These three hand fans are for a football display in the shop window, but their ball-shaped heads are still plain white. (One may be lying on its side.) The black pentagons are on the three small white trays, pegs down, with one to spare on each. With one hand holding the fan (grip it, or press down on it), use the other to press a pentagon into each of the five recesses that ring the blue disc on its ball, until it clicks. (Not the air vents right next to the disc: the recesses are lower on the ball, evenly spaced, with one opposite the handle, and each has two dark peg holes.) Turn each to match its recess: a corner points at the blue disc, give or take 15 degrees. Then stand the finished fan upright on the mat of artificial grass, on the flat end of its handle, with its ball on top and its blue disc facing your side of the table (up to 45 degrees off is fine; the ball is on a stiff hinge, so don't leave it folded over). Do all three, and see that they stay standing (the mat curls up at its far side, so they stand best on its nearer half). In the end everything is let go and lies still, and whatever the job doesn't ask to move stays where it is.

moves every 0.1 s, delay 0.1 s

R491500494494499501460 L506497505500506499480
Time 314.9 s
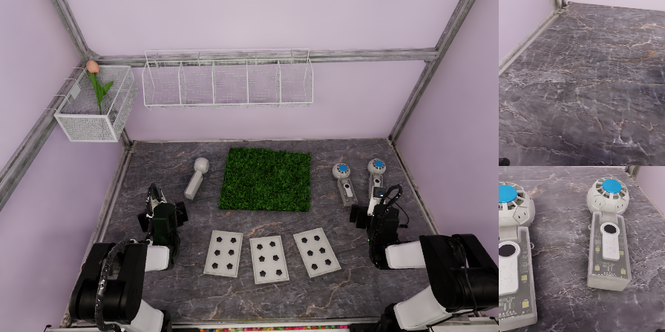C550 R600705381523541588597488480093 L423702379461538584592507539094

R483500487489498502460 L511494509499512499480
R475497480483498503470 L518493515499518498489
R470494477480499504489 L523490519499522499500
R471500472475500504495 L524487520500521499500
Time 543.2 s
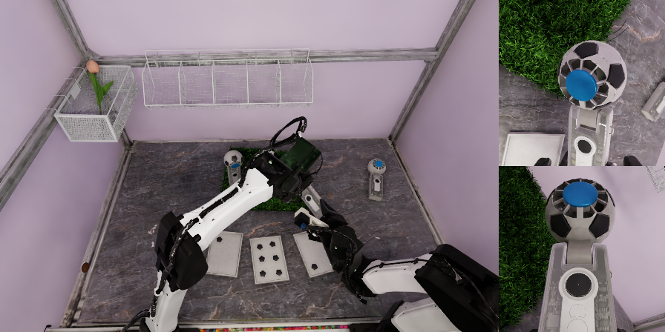C550 R549686369482513597557421521047 L532668374529581551575448541051

R489494496500496522490 L489477484499513498516
R491495496500497518490 L496487487499512498500
R493497497500497514490 L502494489499512498500
R493498496500497512490 L504498490499511498500
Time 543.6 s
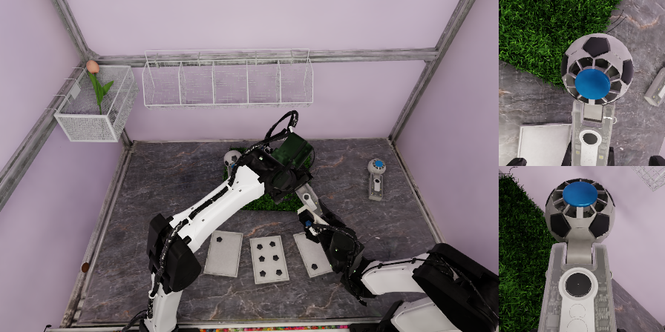C550 R546684368477510597572435523047 L529665372533582547579449535074

R494498496501497510490 L504497492500510497500
R494499496501497508490 L505497494500510496500
R495499497501497507490 L506496496500509496500
R495498497500498507490 L507494497501509495500
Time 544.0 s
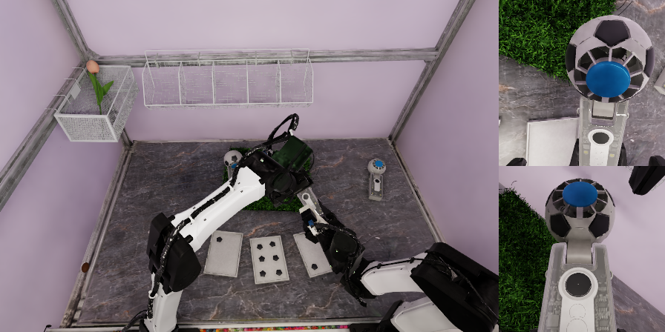C550 R545684367475508597578442525047 L530669371535584542582451530074

R495499497500498507490 L508494497501508495500
R496499497501498505490 L506495497501507496500
R497499498501498503490 L504494497501506496500
R497499498 L503494497500505496500
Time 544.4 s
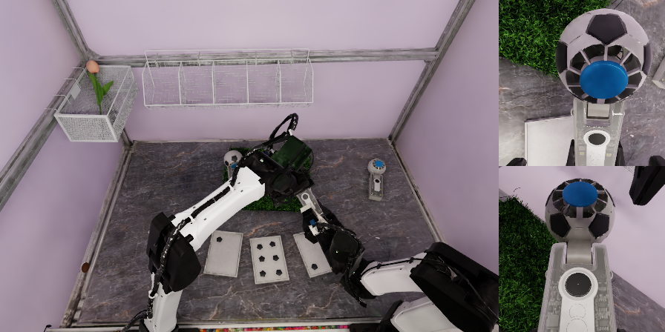C550 R545683367474507596580446525047 L531669371537583542582450527074

R497501498 L503494497500504496500
R498501498 L503492497500504496500
R498501498 L503492497500504497500
R498500499 L502493497501503497500
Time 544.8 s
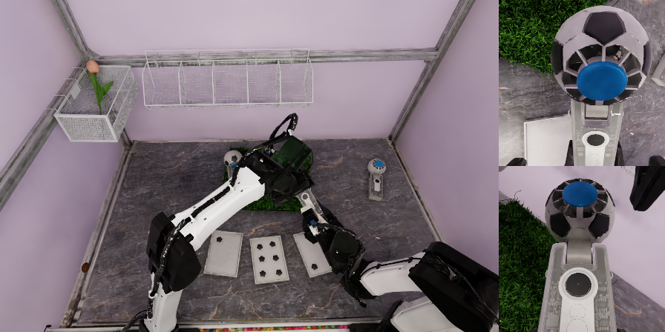C550 R544684367473507596581447526047 L532669371538583540582449526074

R499499499 L501493498501502497500
L500493498
L499490499
L499490499
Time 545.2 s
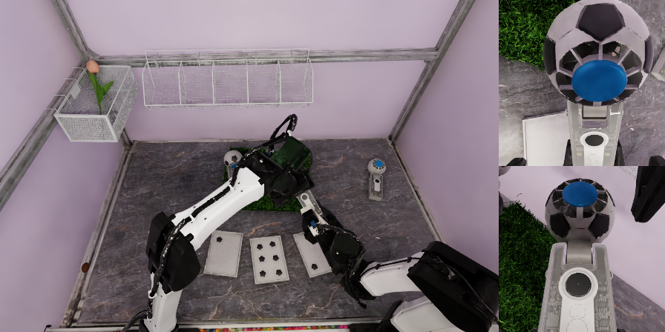C550 R544683367472506596581447526047 L532669370541583539582448524074

L499493499
hold
L500503500
L500504500
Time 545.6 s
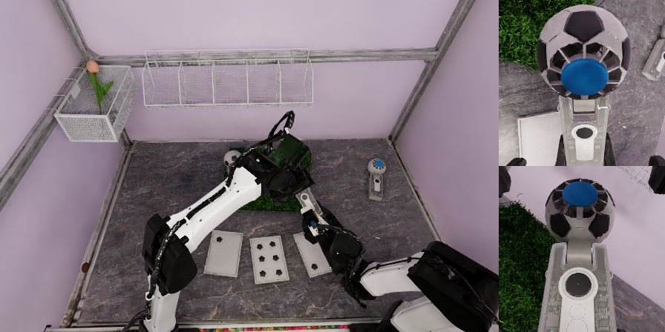C550 R544683367472506596581447526047 L532667370542581540581447524074

L500504500
L500504500
L500504500
L500503500
L500503500
L500502501
L500502501
L504510506500499501500
L508518511
L513525514500498502500
L515530515500498503500
L514529514500498503500
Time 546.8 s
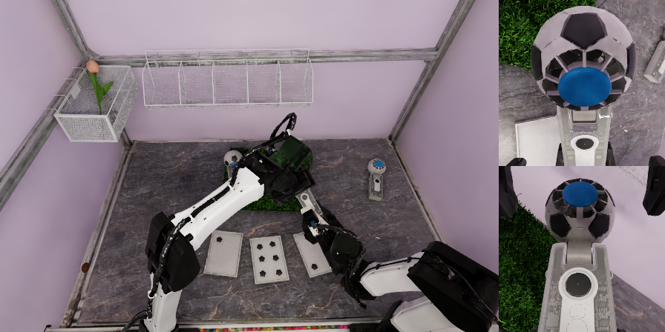C550 R544683367472506596581447526047 L534672372540582540582448524074

L510516512
L509509510
L509506510
L510508510
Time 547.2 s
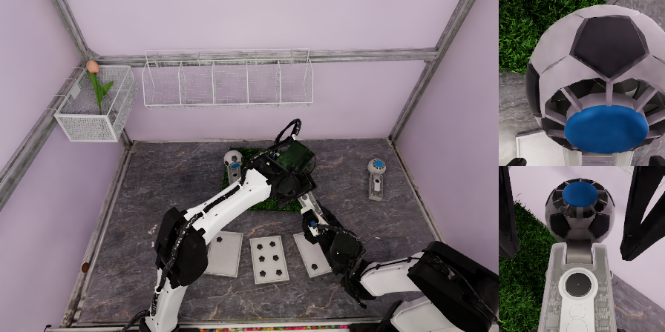C550 R544683367472506596581447526047 L535676374539583540583450525074

L509511509
L509510509
L508508509
L508509509
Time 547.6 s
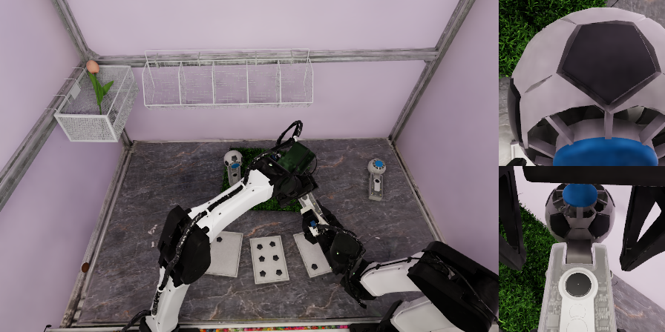C550 R544683367472506596581447526047 L537679376539583540583449525074

L507507508
L506505507
L505502506
L504502505
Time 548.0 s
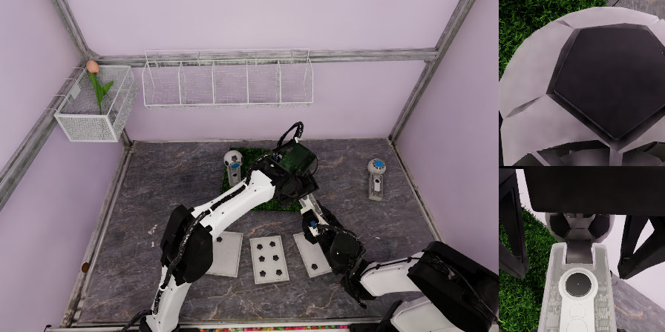C550 R544683367472506596581447526047 L538681377539583540583449525074

L504502505
L504502505
L504501504
L503500503
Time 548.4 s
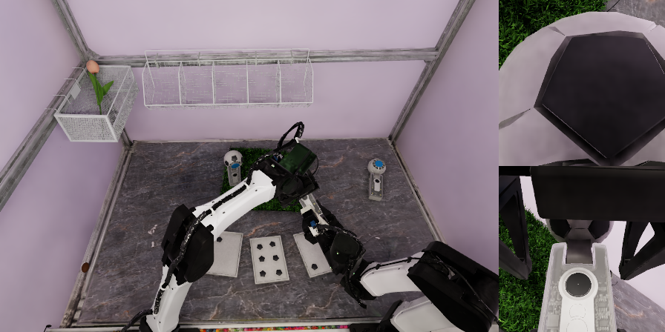C550 R544683367472506596581447526047 L538682378539583541582449525074

L501499501
hold
hold
hold
L500500499500500500460
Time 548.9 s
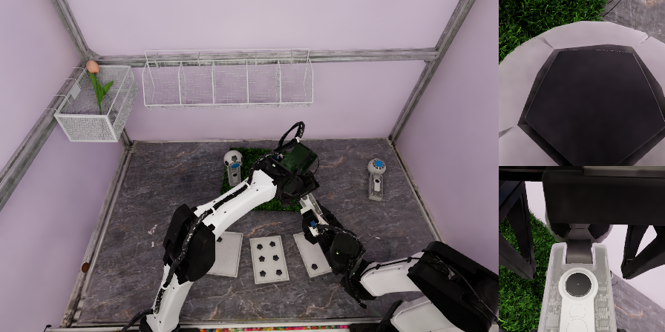C550 R544683367472506596581447526047 L539681378539582542582449525074

L500500499500500500460
L500500499500500500460
L500500499500500500460
L500500499500500500460
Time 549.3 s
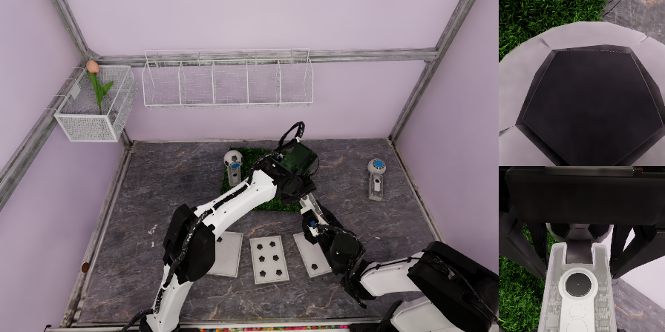C550 R544683367472506596581447526047 L539681378539582542582449526051

L500500499500500500460
R500500500500500500528
R500500500500500500528
R500500500500500500524
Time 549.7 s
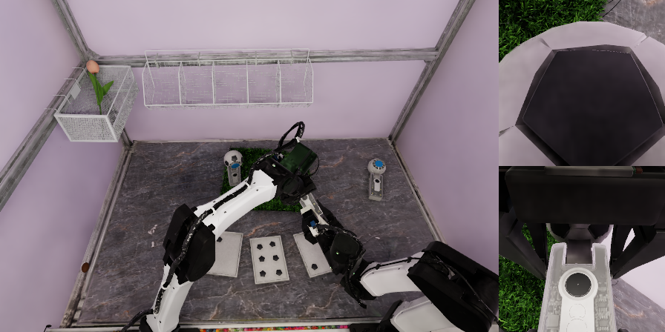C550 R544683367472506596581447526061 L539681378539582542582449526051

hold
hold
hold
R504505492 L494496509
R509508483 L489492519501499501490
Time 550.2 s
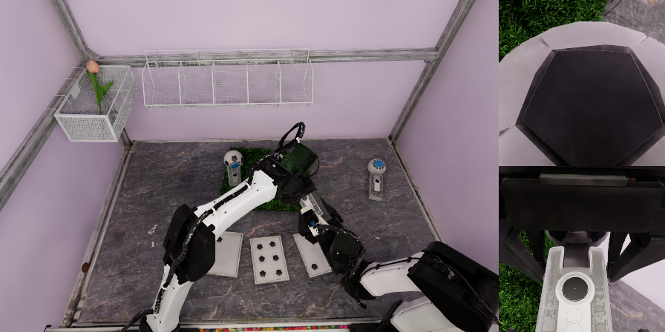C550 R544683366472505596581447526073 L539682378538582542582449526051

R520512475495506503500 L486489525507499505490
R530510473492512507500 L485487530514498509490
R539506487491517510500 L480488531519498512490
R546512500488519509500 L477488534522497514490
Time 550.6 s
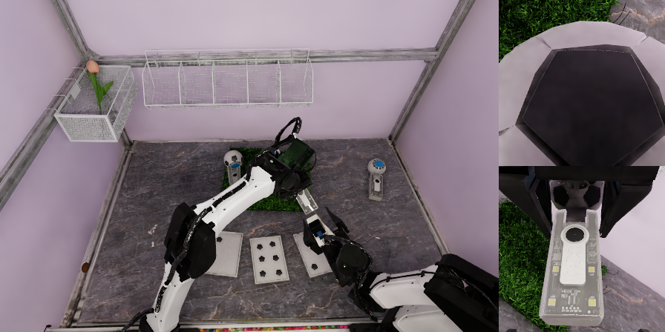C550 R549683358475506597585453524073 L534680384531582549585453524051

R548520510485519507500 L475488535523496514490
R548523513483517506500 L474487534524496515490
R544521516484515507500 L472482535526496514490
R539516518485513509500 L471476536528496513490
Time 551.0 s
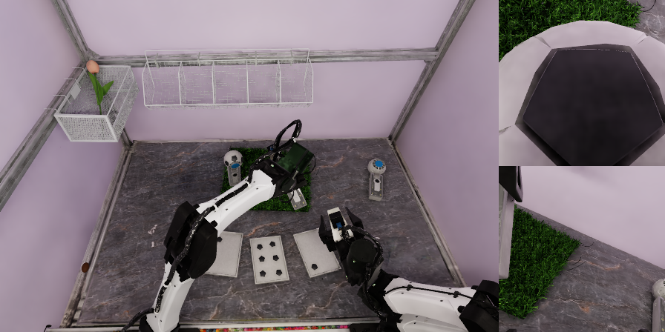C550 R563685361493513599592462512073 L529684390519577560591463519051

R535512521486512510500 L470471536529495513490
R533509522488511511500 L470463536531495511490
R533508523489511512500 L472460536531495510490
R533509524489510512500 L471461534531495510490
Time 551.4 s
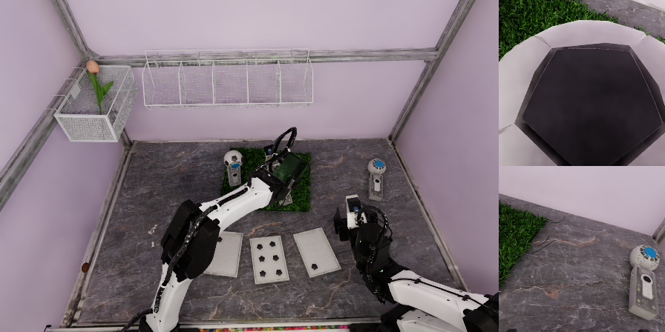C550 R577686368507523597596472500073 L521688397506567574596476514051

R522510518491506510500 L478461529525496506490
R521509519492506510500 L479463526525496506490
R524509521493506510500 L479463526526496507490
R520507519494505508500 L481465522523496506490
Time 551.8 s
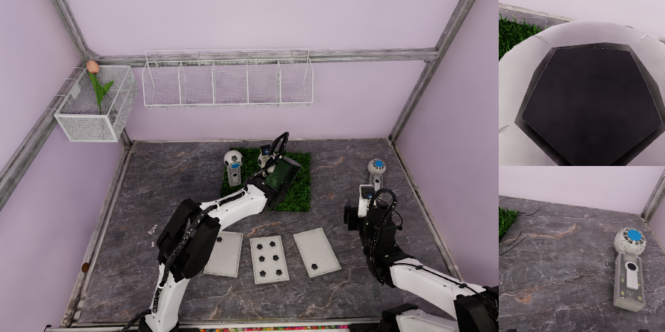C550 R587689376515532593598481491073 L514689404498551586598485511051

R525506521495506508500 L480468523524495506490
R525506523495506509500 L479470524525495506490
R521506521496505508500 L481475521522495505490
R525507522496506508500 L483484519522495507490
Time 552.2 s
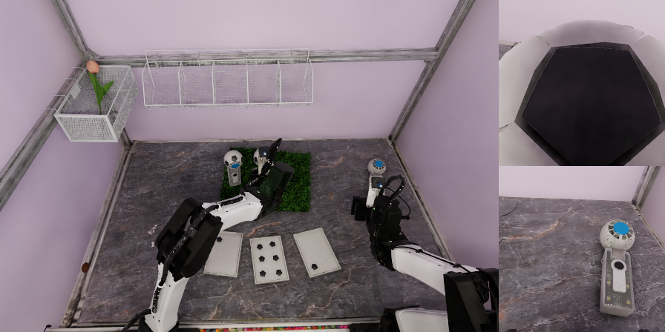C550 R595690381520536591598487484073 L510688408493538592599491511051

R525509523496505508500 L485492518523495508490
R522508521496504507500 L488498514520496508490
R524510522497504506500 L491508510517496508490
R522511521497503506500 L495505508517496505490
